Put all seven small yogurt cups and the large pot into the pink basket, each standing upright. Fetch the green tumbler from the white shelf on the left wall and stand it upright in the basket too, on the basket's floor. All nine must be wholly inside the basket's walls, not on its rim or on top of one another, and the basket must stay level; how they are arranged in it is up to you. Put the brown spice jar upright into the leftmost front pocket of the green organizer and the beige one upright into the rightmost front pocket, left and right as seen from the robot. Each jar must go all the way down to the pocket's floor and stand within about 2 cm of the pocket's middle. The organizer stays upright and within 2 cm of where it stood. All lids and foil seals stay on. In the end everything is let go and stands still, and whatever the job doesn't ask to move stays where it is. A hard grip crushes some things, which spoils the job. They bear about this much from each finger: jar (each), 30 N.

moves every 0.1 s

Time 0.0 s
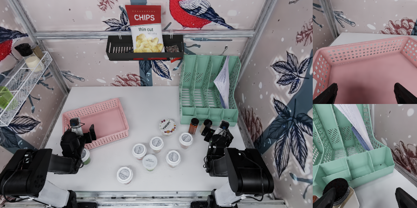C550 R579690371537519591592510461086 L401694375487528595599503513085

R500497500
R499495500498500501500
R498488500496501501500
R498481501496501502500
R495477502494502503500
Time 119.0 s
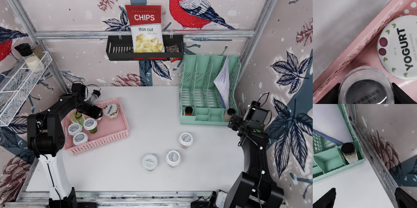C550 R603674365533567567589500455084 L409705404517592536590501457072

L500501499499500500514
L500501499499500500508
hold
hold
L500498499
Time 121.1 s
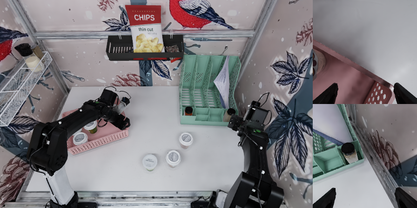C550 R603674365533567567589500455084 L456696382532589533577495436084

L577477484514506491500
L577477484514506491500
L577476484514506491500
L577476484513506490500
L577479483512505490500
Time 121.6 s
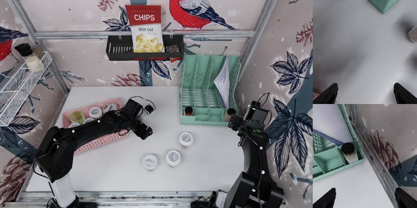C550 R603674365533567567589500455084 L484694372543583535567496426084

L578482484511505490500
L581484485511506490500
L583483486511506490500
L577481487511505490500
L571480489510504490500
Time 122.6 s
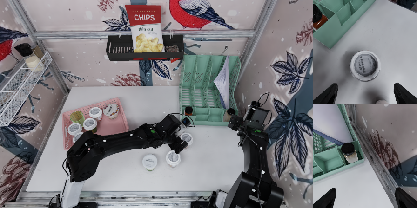C550 R603674365533567567589500455084 L529692356558574535552499415084

L509486507504498495500
L509488506504499496500
L509488505504499496500
L508488505504499496500
L506491503503499497500
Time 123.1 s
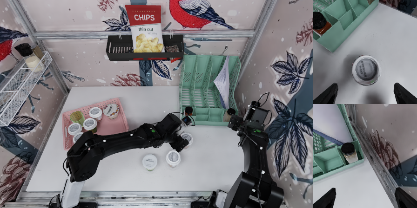C550 R603674365533567567589500455084 L530690357560571538553500415084

L504495501
L502497500
hold
hold
hold
L505510503
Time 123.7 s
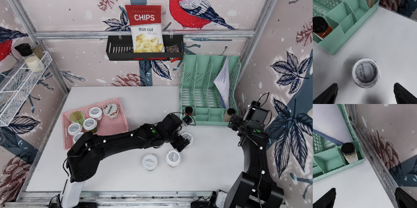C550 R603674365533567567589500455084 L531689357560570539553501416084

L510519506
L514527508
L514531508
L511527506
L510520505
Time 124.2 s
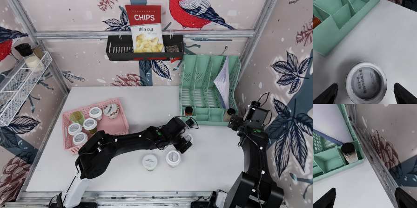C550 R603674365533567567589500455084 L535699360559571538553501415084

L509516505
L509515505
L506510504
L503506502
hold
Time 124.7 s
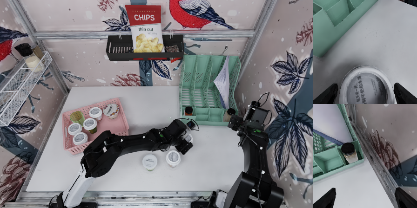C550 R603674365533567567589500455085 L537705361560570538553501415084

hold
hold
hold
hold
L500501500500501500495
L500501500499501500495
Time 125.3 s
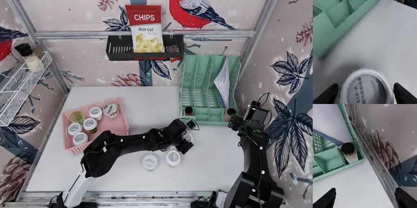C550 R603674365533567567589500455085 L538704361560570539553501415082

L500501499499501500494
L500501499500500500494
L499502500500500500494
L499502500500500500494
L499502499499500500494
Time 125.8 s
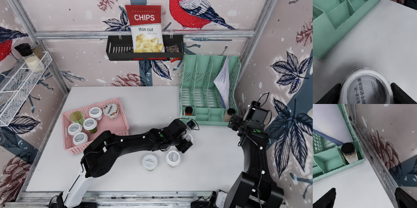C550 R603674365533567567589500455085 L538704361561569539553501415073

L499502499499500501494
L499502499499500501494
L499502499499500501495
L499502500499500501507
L499502500
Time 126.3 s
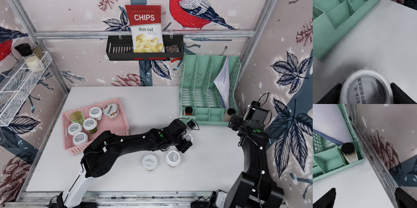C550 R603674365533567567589500455085 L538704361561569539553501415072

L499502500
L499502499
L499502499
L499502499
L499502499
L499502499
L499502499
L499502499
L499502499
L499502499
L499502499
L499502499
L499502499
L499502499
L500502498
L499502499
L499502499
hold
L499502499
L500502499
L499502499
L499502499
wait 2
L499491499
L499482499
L497461499
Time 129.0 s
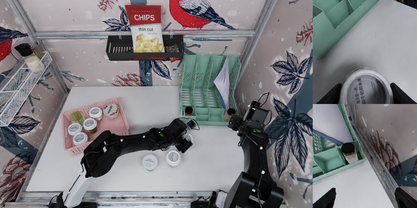C550 R603674365533567567589500455085 L538704361560570538553500415072

L495441501
L484420506503498498500
L475400512505496495500
L457394521508483492500
L443396530511470490500
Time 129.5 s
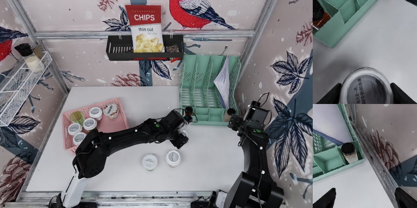C550 R603674365533567567589500455085 L528690361552578535558498418072

L430420532511462491500
L421447532509459494500
L416466534508459496500
L415471536509459496500
L415466536511459495500
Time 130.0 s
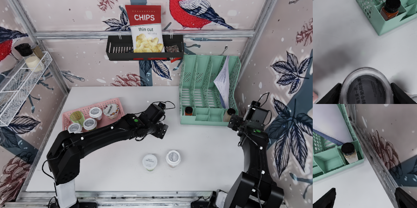C550 R603674365533567567589500455085 L497684369529579554588502452072

L417459535513460494500
L417456534514460494500
L416459533514460495500
L414463531513461496500
L412466529513461497500
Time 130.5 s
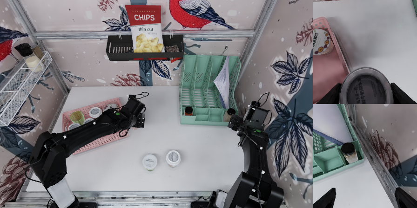C550 R603674365533567567589500455085 L466681379500577563600503496072

L412467527512461498500
L412467526512461499500
L419467524512464500500
L426465523513467501500
L444469520513474501500
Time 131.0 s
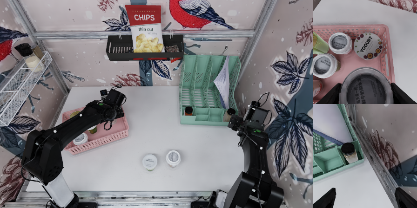C550 R603674365533567567589500455085 L435680387473577558592504539072

L457478518513480502500
L473483513511487503500
L484483511510491503500
L490481509510494503500
L491479509510495503500
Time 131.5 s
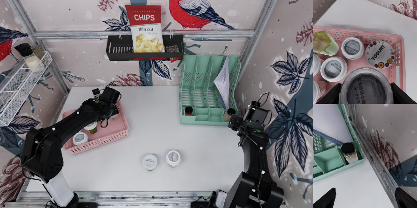C550 R603674365533567567589500455085 L428681388467576556587503549072

L491479509510496503500
L492479509510496503500
L493480508509496503500
L494483506507497502500
L496485504505498501500
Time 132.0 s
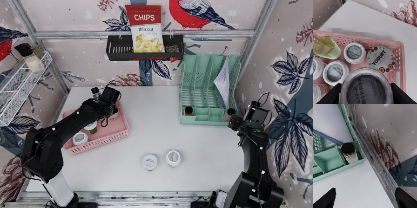C550 R603674365533567567589500455085 L426678390462572558586503551072

L498488503504499500500
L499489502503500499500
L500490501
L501492501
L502495501
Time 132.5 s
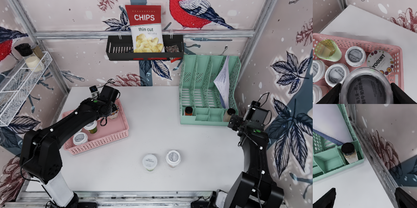C550 R603674365533567567589500455085 L426676390462570560585501552072

hold
L501502499
L501503499
L501503499
L501503499
L501503499
L501503499
L501503499
L501503499
L501503499
L500502499
L500502499
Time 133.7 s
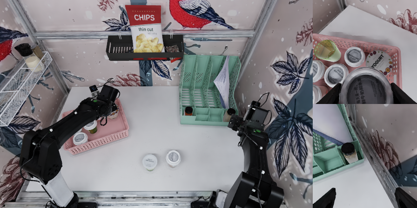C550 R603674365533567567589500455085 L426675391463570561585500552072

L500502499
L500502499
L499513500
L498523501
L498541501
L498553503
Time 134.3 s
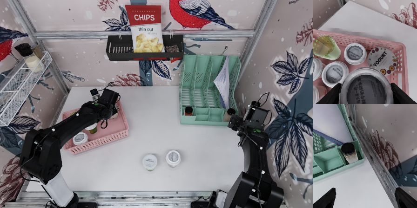C550 R603674365533567567589500455085 L425682389462571560585501552072

L499554506
L501553509
L502541510
L503531509
L502524507
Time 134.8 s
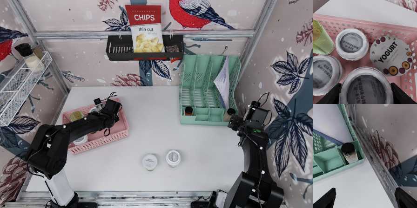C550 R603674365533567567589500455085 L425697390463571560585501552072

L502523505
L501521502
L500518501
L500514501
L500512500
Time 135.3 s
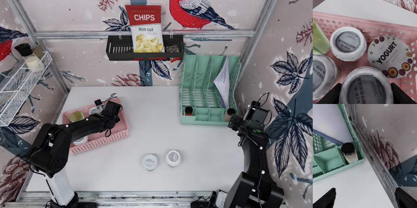C550 R603674365533567567589500455085 L425699391463570562585499552072

L499513499
L499513499
L499512499
L499508499
L499503500
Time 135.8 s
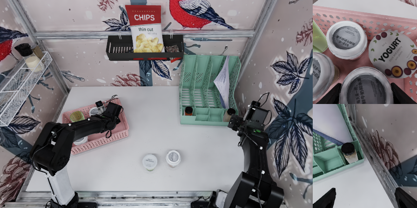C550 R603674365533567567589500455085 L425703391463571560586501552072

hold
hold
hold
hold
L499500499500500501514
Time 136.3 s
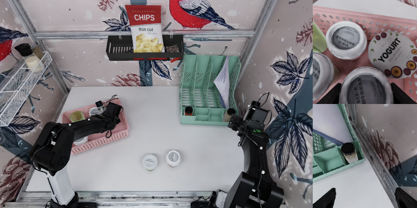C550 R603674365533567567589500455085 L425703391463570561586500552074

L499500499500500501508
hold
L499501498
L499501498
L499501498
L500501498
L500491498
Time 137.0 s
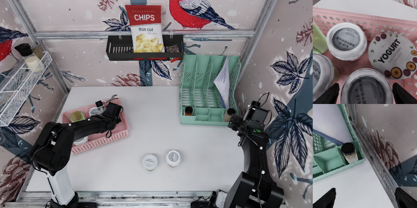C550 R603674365533567567589500455085 L425703391462570561585500552080

L500481498
L501466498
L503450501
L512450493501506499506
L519459484499513499506
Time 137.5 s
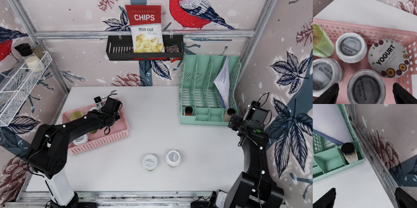C550 R603674365533567567589500455085 L426693390463570561586502551083

L535476465493525501500
L549488453488534502500
L559495443485541502500
L563495440484545502500
L564495438484546501500
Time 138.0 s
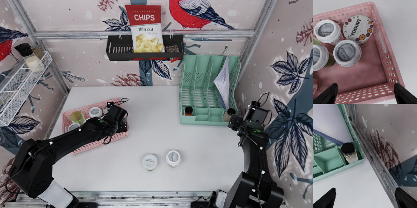C550 R603674365533567567589500455085 L444689372486577562599510509084

L564495437484547502500
L563496435483547502500
L562497433483547502500
L561495432482547502500
L563490434483547500500
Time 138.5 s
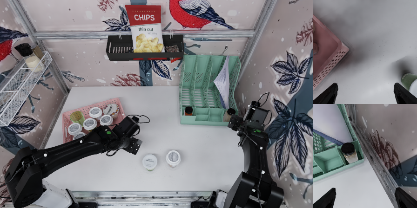C550 R603674365533567567589500455085 L468689349513588545586512450084

L560487440485543499500
L554492443485540500500
L541498453486532501500
L531498461488525501500
L518496475491516500500
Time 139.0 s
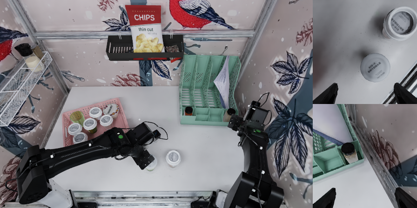C550 R603674365533567567589500455085 L485687333526593525559505420084

L512495484494510499500
L507495490495505498500
L507495492496503498500
L507495493497503497500
L508495494497502497500
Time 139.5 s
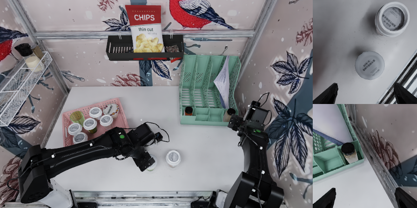C550 R603674365533567567589500455085 L486687330526594521554504416084

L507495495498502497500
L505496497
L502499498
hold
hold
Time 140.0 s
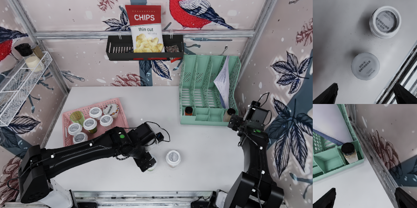C550 R603674365533567567589500455085 L488686329529594518552500415084

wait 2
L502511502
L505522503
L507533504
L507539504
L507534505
